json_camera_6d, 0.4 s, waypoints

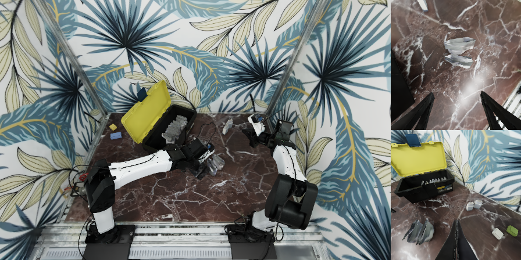R 237 5 841, -62 -30 72, 74 -52 42, 0. L 25 173 821, 38 31 87, 63 60 -49, 82. Camera 894, 0 -62 -78
{"right": {"position": [0.237, 0.005, 0.841], "rotation": [-0.250, -0.798, -0.548, 0.741, -0.522, 0.423], "gripper": 0.000}, "left": {"position": [0.025, 0.173, 0.821], "rotation": [0.677, -0.736, -0.031, 0.631, 0.601, -0.489], "gripper": 0.082}}

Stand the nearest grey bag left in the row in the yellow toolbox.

{"right": {"position": [0.237, 0.005, 0.841], "rotation": [-0.249, -0.799, -0.547, 0.741, -0.521, 0.424], "gripper": 0.000}, "left": {"position": [0.036, 0.185, 0.841], "rotation": [0.684, -0.730, -0.011, 0.637, 0.604, -0.479], "gripper": 0.083}}
